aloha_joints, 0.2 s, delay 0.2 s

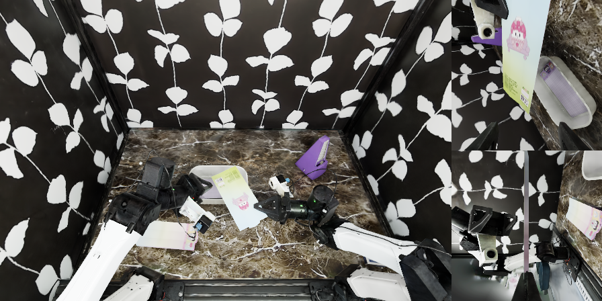R joints 31 70 23 46 -55 87, 202 -26 220, 9 100 -1, 1 -1 -100, 0. L joints -21 54 62 -51 24 112, 220 140 273, 46 -64 -62, -36 50 -79, 60. Camera -119 87 878, 64 -2 -77, -1 -100 2
[-0.367, 0.936, 1.087, -0.888, 0.414, 1.947, 0.65, 0.533, 1.230, 0.402, 0.797, -0.965, 1.519, 0.00]

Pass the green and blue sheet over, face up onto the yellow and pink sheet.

[-0.056, 0.931, 1.099, -0.800, 0.338, 1.691, 0.65, 0.706, 1.521, 0.928, 0.272, -0.729, 1.009, 0.00]
